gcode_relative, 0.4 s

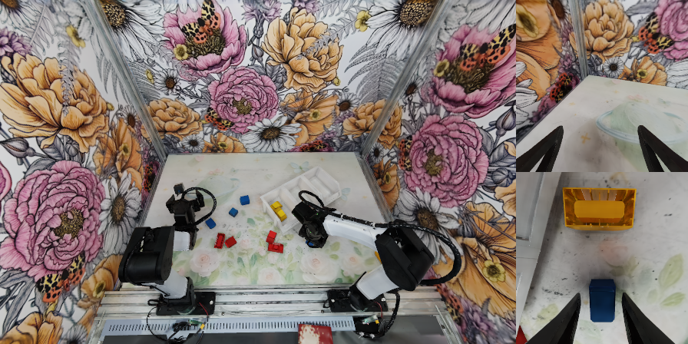R 231 -181 26, 21 -14 -97, -56 -83 0, 53. L 390 359 125, 94 29 -19, 30 -95 0, 93. Camera -136 54 887, 65 -1 -76, -2 -100 0

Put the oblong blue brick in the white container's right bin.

T1 G91 G1 X0.7 Y0.0 Z0.5 A0.0 B-0.3 C0.0 S20.8
